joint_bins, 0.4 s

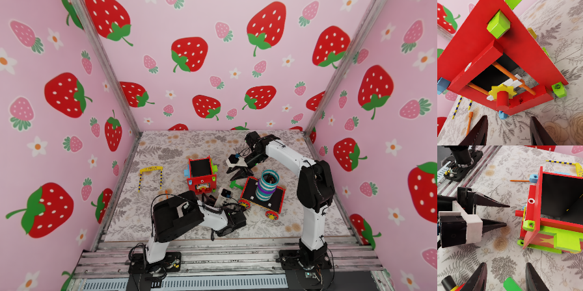R joints 26 116 98 -66 -54 -83, 308 -10 166, -28 76 -58, 94 35 1, 41. L joints -70 112 53 -35 -76 -51, 252 100 66, 90 37 -24, 12 -72 -68, 43. Camera -132 66 863, 67 -2 -74, -2 -100 1

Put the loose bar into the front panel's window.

128 128 128 128 128 128 108 128 128 128 127 128 127 115
